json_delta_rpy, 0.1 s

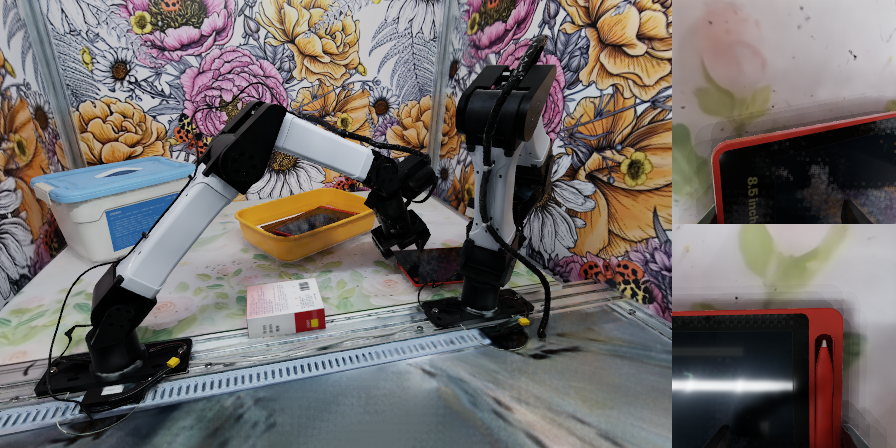R 150 -407 24, 35 17 -92, 0 -98 -19, 59. L 172 -235 36, 25 -40 -88, 0 -91 42, 61. Camera -489 86 411, 90 -22 -39, -23 -97 0

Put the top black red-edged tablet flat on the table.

{"right": {"position": {"x": 0.3, "y": -1.2, "z": -0.6}, "rotation": {"roll": -0.2, "pitch": 0.0, "yaw": -0.2}, "grip": 0.63}, "left": {"position": {"x": 0.1, "y": 3.0, "z": -2.9}, "rotation": {"roll": 0.7, "pitch": -0.2, "yaw": 0.2}}}
